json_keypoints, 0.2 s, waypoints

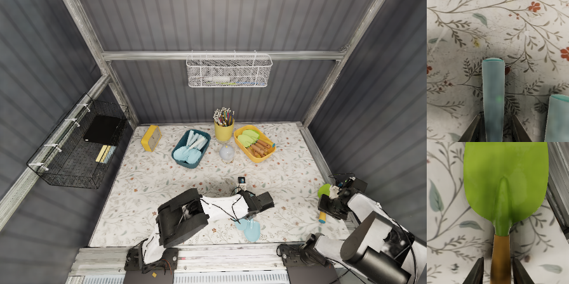R 170 -448 22, 18 -12 -98, -55 -84 0, 35. L 217 -64 19, 50 0 -87, -2 -100 -1, 35. Camera -49 60 799, 63 -1 -78, -2 -100 -1
{"right": {"points": [147.9, -433.7, 138.8, 184.7, -424.6, 21.6, 154.6, -470.6, 21.5]}, "left": {"points": [157.1, -63.9, 122.8, 216.8, -91.1, 18.7, 217.6, -36.4, 19.2]}}

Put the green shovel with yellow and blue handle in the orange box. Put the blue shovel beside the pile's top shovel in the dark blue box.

{"right": {"points": [147.8, -433.8, 138.5, 174.9, -439.4, 21.3, 163.9, -456.1, 21.3]}, "left": {"points": [157.1, -63.9, 122.8, 217.1, -73.7, 18.8, 217.4, -53.7, 19.0]}}
